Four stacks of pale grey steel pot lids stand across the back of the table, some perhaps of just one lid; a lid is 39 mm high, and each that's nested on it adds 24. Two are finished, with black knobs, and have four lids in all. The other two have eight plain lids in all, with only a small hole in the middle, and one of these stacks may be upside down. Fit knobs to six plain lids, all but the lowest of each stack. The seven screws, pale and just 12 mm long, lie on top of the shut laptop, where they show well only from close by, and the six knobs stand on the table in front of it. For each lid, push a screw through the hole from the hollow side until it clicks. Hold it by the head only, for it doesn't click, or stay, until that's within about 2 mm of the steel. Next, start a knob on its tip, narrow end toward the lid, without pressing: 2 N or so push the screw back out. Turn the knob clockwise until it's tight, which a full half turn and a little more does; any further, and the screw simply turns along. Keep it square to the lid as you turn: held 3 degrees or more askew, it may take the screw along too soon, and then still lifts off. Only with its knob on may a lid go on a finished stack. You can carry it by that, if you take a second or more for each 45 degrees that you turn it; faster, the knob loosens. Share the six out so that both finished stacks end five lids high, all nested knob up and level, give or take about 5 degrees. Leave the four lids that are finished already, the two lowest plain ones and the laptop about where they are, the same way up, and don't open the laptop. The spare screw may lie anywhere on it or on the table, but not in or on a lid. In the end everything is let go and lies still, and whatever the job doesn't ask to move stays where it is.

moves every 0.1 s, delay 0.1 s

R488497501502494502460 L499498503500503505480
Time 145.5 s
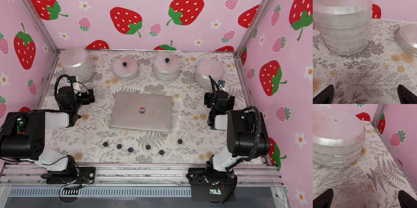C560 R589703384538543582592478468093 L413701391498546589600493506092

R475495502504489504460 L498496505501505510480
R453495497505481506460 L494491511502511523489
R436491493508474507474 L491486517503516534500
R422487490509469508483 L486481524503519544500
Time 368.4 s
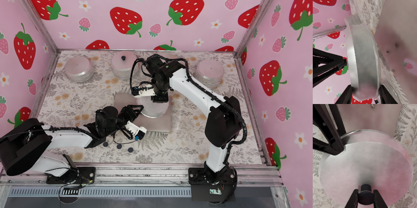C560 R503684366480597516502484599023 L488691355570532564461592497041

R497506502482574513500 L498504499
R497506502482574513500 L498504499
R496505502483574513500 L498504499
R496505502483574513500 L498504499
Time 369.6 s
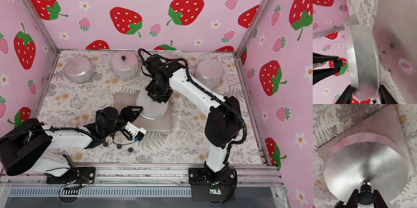C560 R503684365479597516577526442023 L487693355569534564459591496041

R498505504486567511500 L501495502
R498505504490550508490 L502495501
R498505504493534505490 L502496501
R499502504497519503504 L502496501
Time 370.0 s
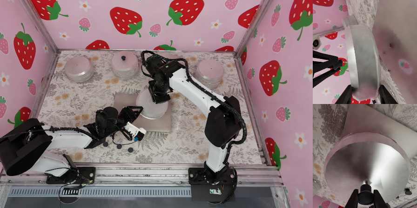C560 R503684365480597516528521406023 L487693355569534564459591496041

R499500503499510501500 L501496502
R499499503500505501500 L501496502
R500498503500502500490 L501496501
R500498503 L502496501
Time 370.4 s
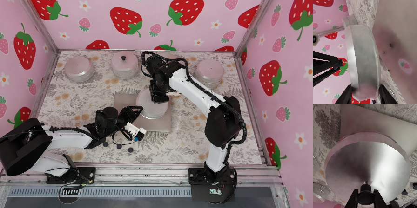C560 R503684365480597515516519403023 L487693355569534564459591496041

R499498503501500500504 L502496501
R498498503 L501496501
R498499503501500500490 L501496502
R499499503 L501496501
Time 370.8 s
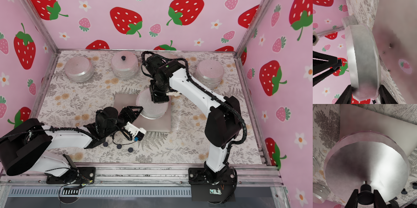C560 R503684365480597515516519403023 L487693355569534564459591496041

R499500503501500500504 L501496501
R500501502 L501497501
R500501502500500500490 L501498501
R500501502
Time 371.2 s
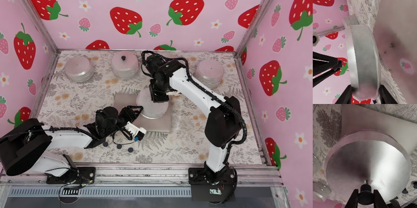C560 R503683365479597516516519403023 L488692355569533564459591496041

R499501501500500500504
hold
R500501500500500500490
hold
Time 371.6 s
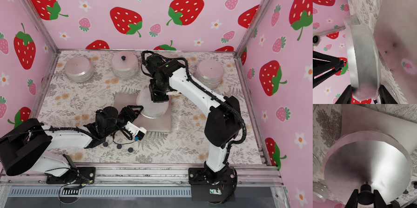C560 R503683366479597516516519403023 L488692355570533564460592497041

R500501501500500500504
R501499498500497499500
R503498496500494498500
R502496497504477496490
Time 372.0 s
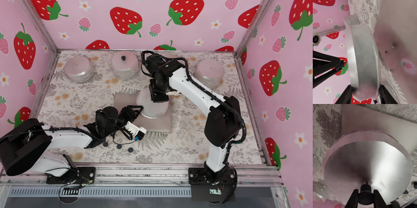C560 R503684366479597516516519403023 L488692355570533564460592497041

R501495498508461494490
R500496499512444491504
R500498499515434490500
R501499498516428488500
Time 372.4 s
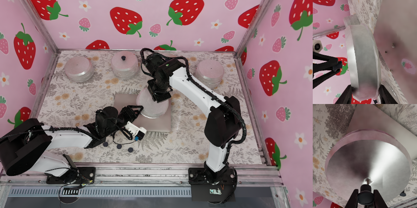C560 R503682366479596516549525417023 L488692355570533564460592497041

R501500498516424488490
R501500497516423487490
R501500497516422487504
R501500498517422487500
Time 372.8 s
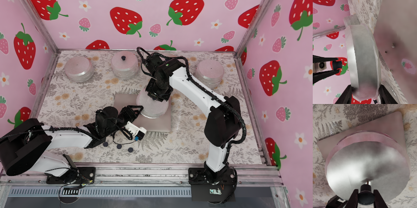C560 R503682366479597515593524472023 L488692355570533564460592497041

R501499499517421488500
R501499499517421488490
R500499499517421488490
R500499499517421488504
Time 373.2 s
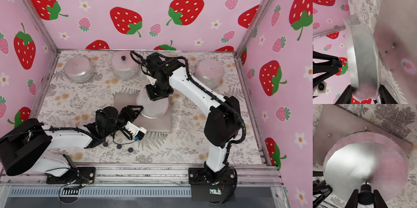C560 R503682365480597515588511546023 L488692355570533564460592497041

R499499499517421488500
R499498499516422488500
R499499499516422488490
R498499499516421488490
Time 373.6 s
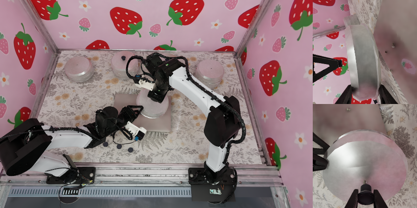C560 R503682366481597515535492593023 L488692355570533564460592497041

R498499498516421488504
R498499498516421488500
R498499498516421488500
R498499498513432490490
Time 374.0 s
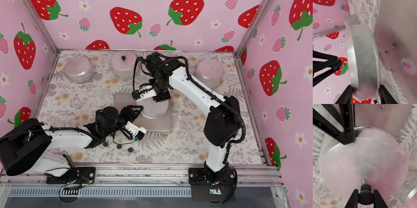C560 R504682366482597516462478590023 L488692355570533564460592497041

R497499497510443493490
R497499497506462496504
R497499497503477498500
R497499497501487500490
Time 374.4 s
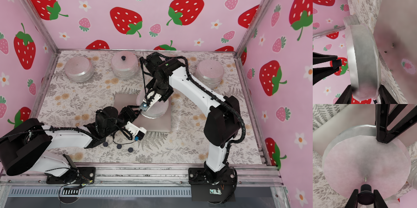C560 R504682366483597516422477557023 L488692355570533564460591497041

R497499497500493501490
R497499497499496501504
R497499497499497502500
R497499497499498502500
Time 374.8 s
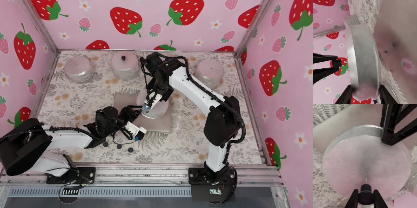C560 R504682366483597516418477552023 L488692355570533564460591497041

R497499497499499502490
R498499498
R499499498499500501504
hold
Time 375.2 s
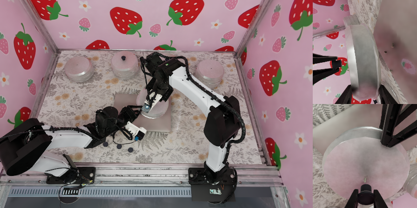C560 R503682366482597516417476550023 L488692355570533564460591497041

R500500499500500500490
hold
R500500500500500500504
R500501499
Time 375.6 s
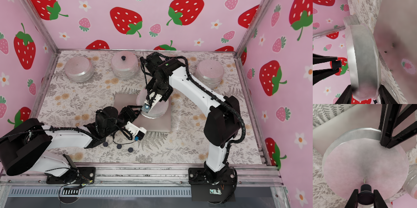C560 R503682365481597515417476550023 L488692355570533564460591497041

R501501499
R501503499500500501490
R501504498
R502504498500500501504
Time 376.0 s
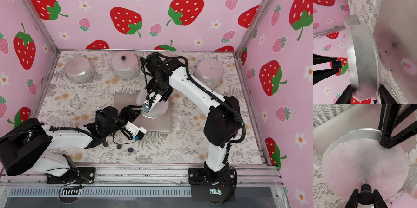C560 R503683365481597515417476550023 L488692355570533564460591497041

R501502498
R501501499
R501501500501500501490
R501502499
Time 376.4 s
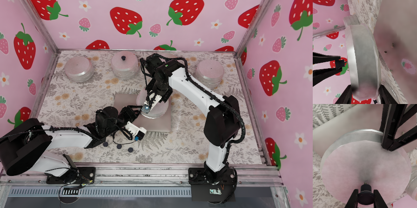C560 R503684365481597515417476550023 L488692355569533564460591497041

R501502499500500501504
hold
hold
R501500498500500501490
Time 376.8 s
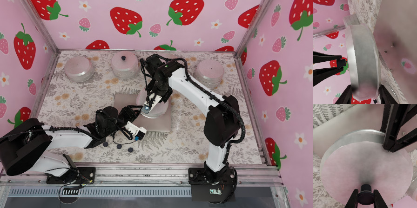C560 R503685365480597515417476550023 L488692355569533564460591497041

hold
R501499498500500501504
R501497498
R501497498
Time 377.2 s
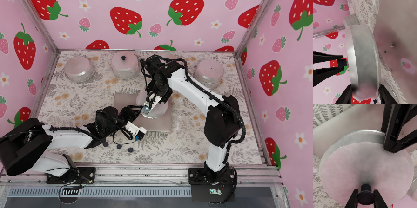C560 R503685365480597515417475550023 L488692355569533564460591496041

R500498498500500500490
R500499498
R500499498500500500504
R501500499
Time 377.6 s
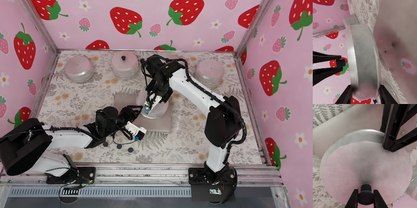C560 R503685365480597516417475550023 L488692355569533564460591496041

hold
R501501500500500500490
hold
R501501501500500499504
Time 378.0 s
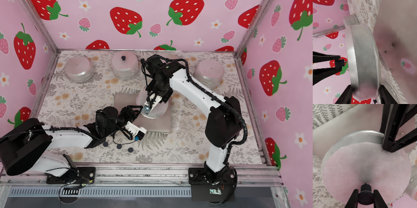C560 R503684365479597515417474550023 L488692355569533564460591496041

hold
hold
R501501501500500500490
R501500501
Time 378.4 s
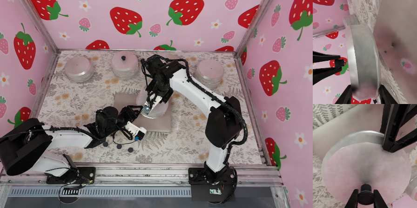C560 R503684365479597515417474550023 L488692355569533564460591496041

R501499501500501500504
R501498501
R501498501500501500490
R501498502
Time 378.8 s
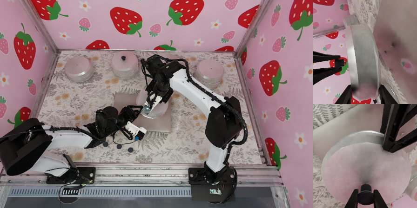C560 R503684365479597515417474550023 L488692355569533564460591496041

R500500502500501500504
R500501503
R500501503
R500502503500501500490
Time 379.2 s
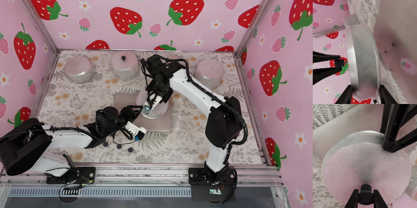C560 R503684365479597515417474550023 L488692355569533564460591496041

R500502502
R500502502499501499504
R500503502
R500502502500501500490
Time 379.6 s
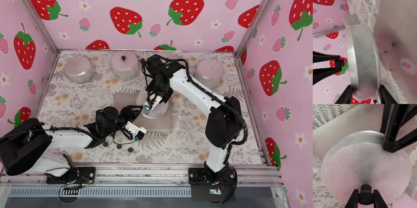C560 R503684365479597515417474550023 L488692355569533564460591496041

R499502503
R500502503500501500504
R500502502
R500502502
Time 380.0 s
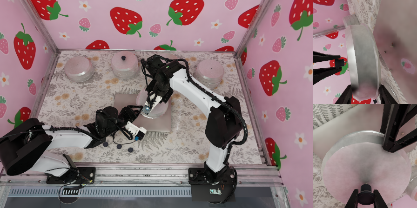C560 R503684365479597515417474550023 L488692355569533564460591496041

R499502501500500500490
hold
R499500501500500500504
R499500500
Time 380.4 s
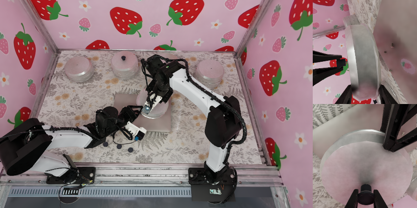C560 R503685365479597515418475551023 L488692355569533564460591496041

hold
R500499500500500500490
hold
R500499500500500500504
